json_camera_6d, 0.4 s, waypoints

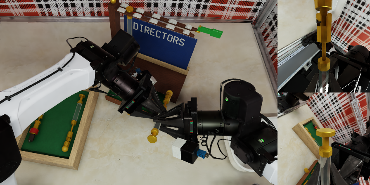R 49 71 558, -97 1 25, -12 -88 -45, 14. L 53 52 585, 77 61 18, 59 -59 -54, 14. Camera 755, 3 -47 -88
{"right": {"position": [0.049, 0.071, 0.558], "rotation": [-0.215, 0.470, -0.856, -0.123, -0.883, -0.453], "gripper": 0.014}, "left": {"position": [0.053, 0.052, 0.585], "rotation": [0.219, -0.529, 0.820, 0.594, -0.595, -0.542], "gripper": 0.014}}

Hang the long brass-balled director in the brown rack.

{"right": {"position": [0.049, 0.072, 0.558], "rotation": [-0.214, 0.469, -0.857, -0.124, -0.883, -0.452], "gripper": 0.000}, "left": {"position": [0.053, 0.052, 0.584], "rotation": [0.219, -0.529, 0.820, 0.594, -0.595, -0.542], "gripper": 0.033}}
